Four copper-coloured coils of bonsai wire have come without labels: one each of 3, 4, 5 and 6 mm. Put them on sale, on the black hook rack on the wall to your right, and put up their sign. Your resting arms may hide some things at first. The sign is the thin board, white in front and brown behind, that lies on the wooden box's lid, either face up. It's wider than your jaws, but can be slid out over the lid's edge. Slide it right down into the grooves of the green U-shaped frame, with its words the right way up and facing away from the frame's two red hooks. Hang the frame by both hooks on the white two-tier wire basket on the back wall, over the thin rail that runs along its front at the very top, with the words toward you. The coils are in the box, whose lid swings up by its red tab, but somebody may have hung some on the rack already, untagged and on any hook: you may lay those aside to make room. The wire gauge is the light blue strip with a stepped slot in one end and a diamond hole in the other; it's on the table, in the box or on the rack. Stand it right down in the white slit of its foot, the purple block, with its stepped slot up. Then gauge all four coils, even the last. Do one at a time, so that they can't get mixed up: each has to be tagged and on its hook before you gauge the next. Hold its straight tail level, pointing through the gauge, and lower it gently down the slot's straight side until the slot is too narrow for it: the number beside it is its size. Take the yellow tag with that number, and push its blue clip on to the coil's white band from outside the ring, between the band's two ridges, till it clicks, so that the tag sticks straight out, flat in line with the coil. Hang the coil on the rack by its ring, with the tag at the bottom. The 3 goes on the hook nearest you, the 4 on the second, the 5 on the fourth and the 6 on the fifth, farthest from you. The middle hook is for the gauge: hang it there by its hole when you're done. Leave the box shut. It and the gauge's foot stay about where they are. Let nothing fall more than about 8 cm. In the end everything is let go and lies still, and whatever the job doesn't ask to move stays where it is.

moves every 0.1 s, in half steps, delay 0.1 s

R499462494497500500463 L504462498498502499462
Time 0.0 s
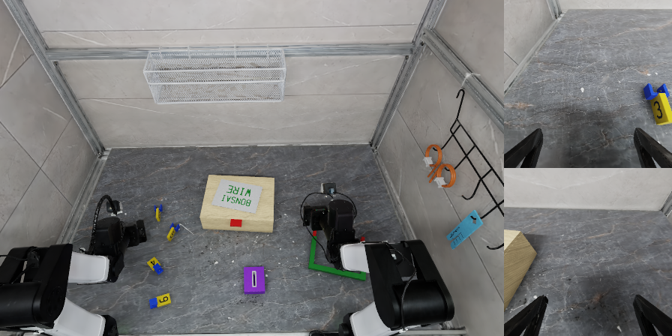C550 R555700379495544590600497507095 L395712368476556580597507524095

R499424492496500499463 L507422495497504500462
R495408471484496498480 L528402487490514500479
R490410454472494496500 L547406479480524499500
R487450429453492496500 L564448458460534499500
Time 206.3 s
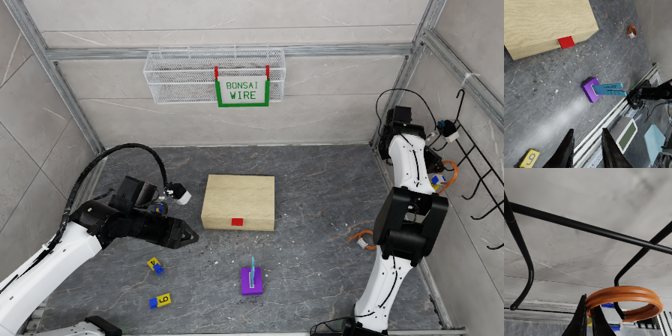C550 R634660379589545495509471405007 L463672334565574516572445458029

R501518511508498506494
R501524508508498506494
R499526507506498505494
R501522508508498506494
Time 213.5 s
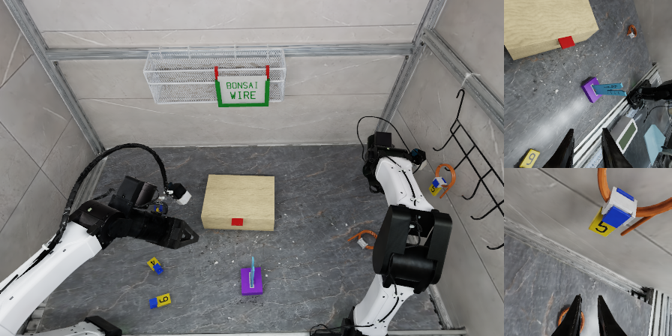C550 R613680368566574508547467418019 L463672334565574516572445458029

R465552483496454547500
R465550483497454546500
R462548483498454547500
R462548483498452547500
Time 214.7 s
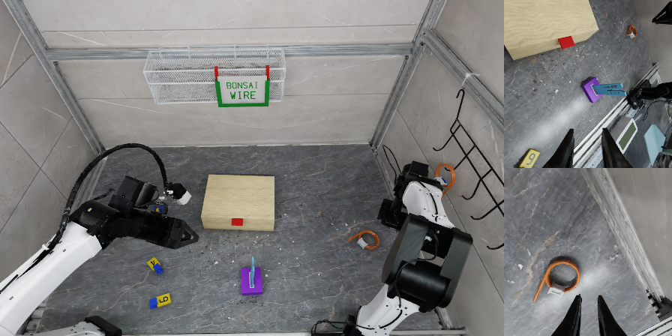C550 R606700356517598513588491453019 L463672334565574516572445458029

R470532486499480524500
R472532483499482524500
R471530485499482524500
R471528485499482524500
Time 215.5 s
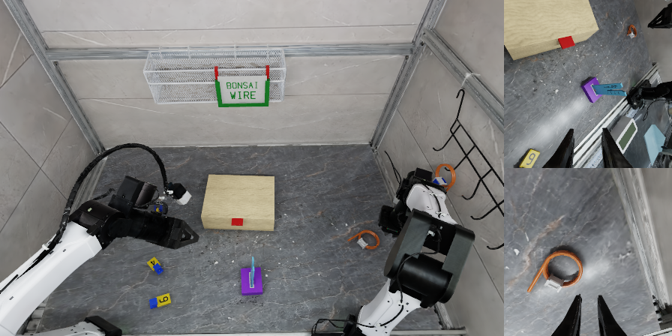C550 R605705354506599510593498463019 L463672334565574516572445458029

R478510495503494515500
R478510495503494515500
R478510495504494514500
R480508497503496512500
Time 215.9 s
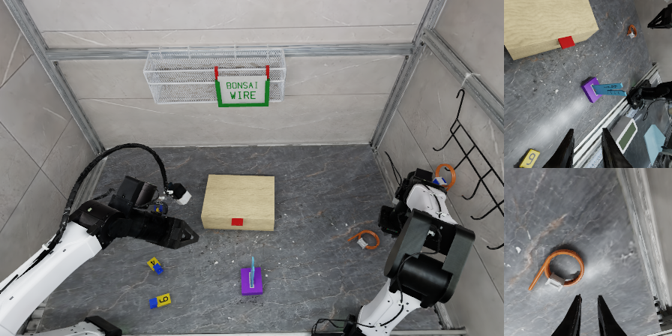C550 R604706353503599510593500464019 L463672334565574516572445458029

R484506498503496510500
R492498504503498505500
R498498503
hold
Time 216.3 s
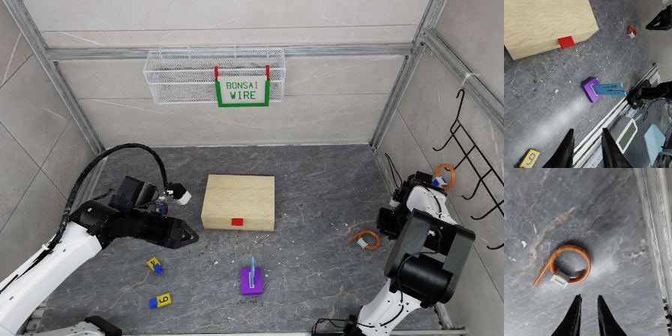C550 R602707353499599511594505465019 L463672334565574516572445458029

hold
hold
hold
R503522502
R503544505501500496500
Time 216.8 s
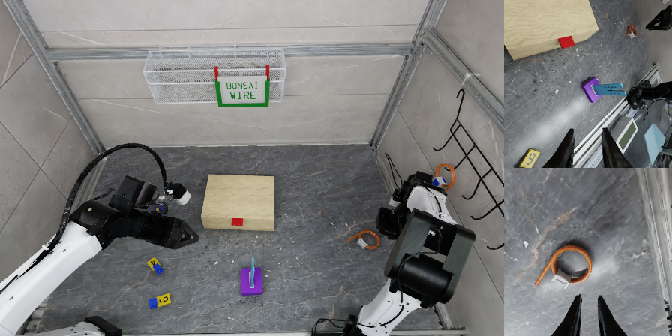C550 R602707353499599511594505465019 L463672334565574516572445458029

R503546505
R505550509
R509544515504500495500
R509536515504500495500
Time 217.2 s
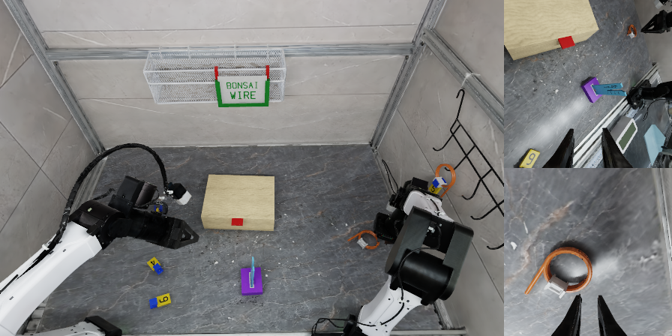C550 R601714353498599511594505465019 L463672334565574516572445458029

R507534513
R506528515
R506528512
R504528508
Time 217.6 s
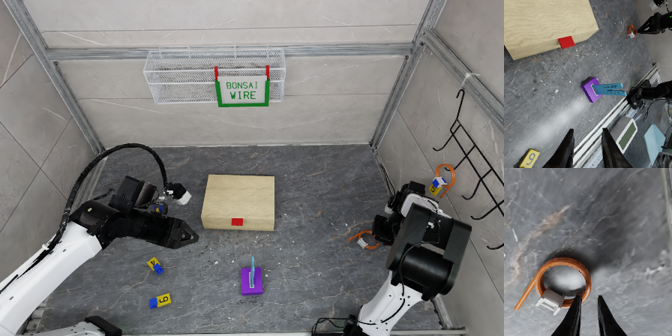C550 R602718354499599512594505465019 L463672334565574516572445458029

R502524507
R502522507
R504522508
R502522507
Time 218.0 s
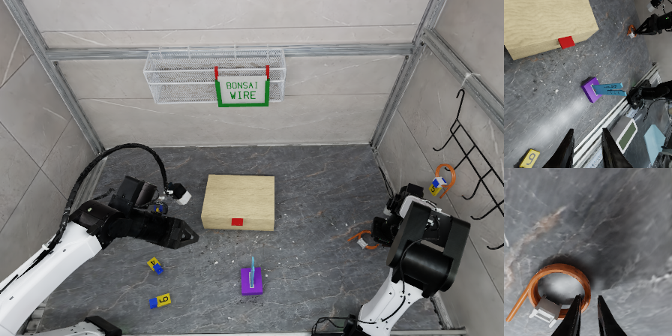C550 R602721354499599512594505465019 L463672334565574516572445458029

R502518504
R502514504
R502510504
R502508504
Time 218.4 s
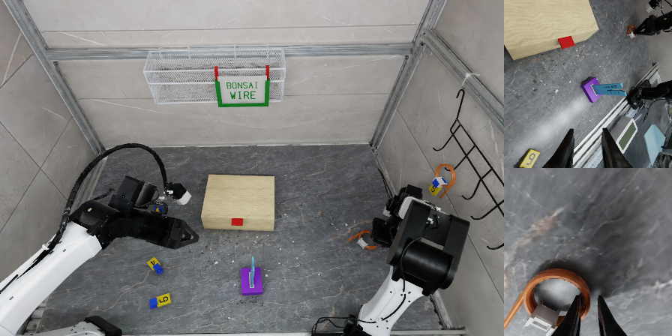C550 R602722354499599512594505465019 L463672334565574516572445458029

R500508503
R500508503
R502506501
hold
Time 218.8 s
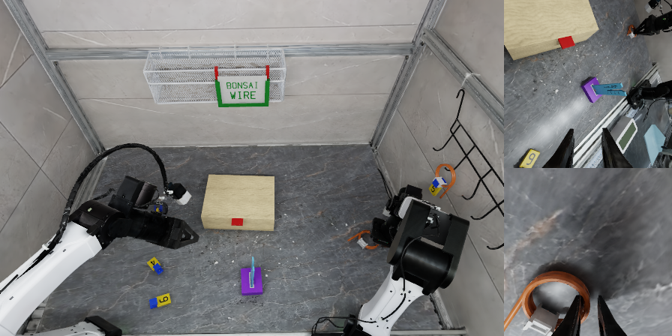C550 R602723355499599512594505465019 L463672334565574516572445458029

hold
hold
hold
hold
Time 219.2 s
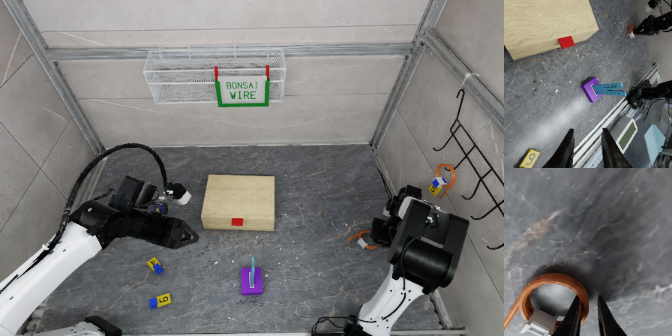C550 R603723355500599512594504465019 L463672334565574516572445458029

hold
hold
R498500499500500500481
R498500499500500500481
R498500499500500500494
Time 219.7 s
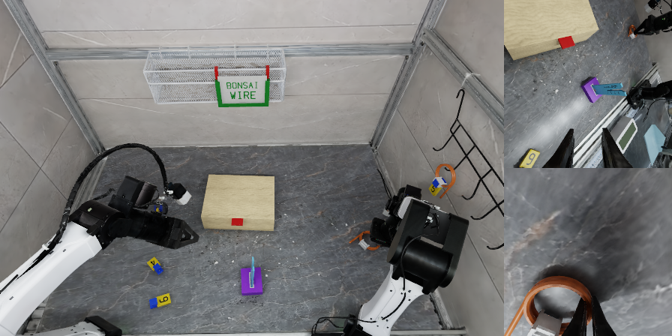C550 R603723355500599512594504465007 L463672334565574516572445458029

R500500500500500500494
R500500500500500500494
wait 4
R498456499
R498414499
R500374500
R504342508505500497494
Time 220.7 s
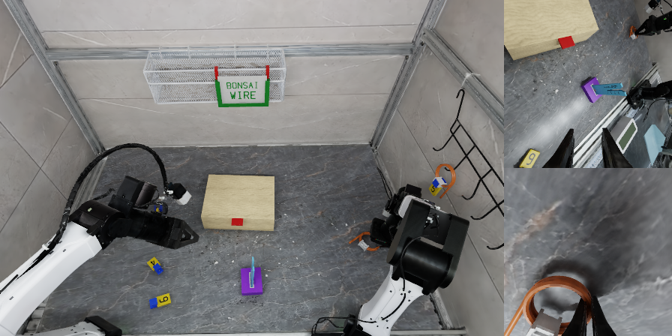C550 R602718354499600509594504465007 L463672334565574516572445458029

R502376504
R496428492
R491472483
R494484488
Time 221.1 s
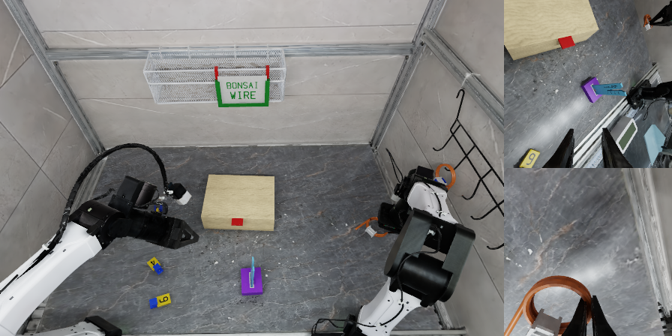C550 R603704355501599512594504465007 L463672334565574516572445458029

R498482496
R502482501
R503482502
R505482507
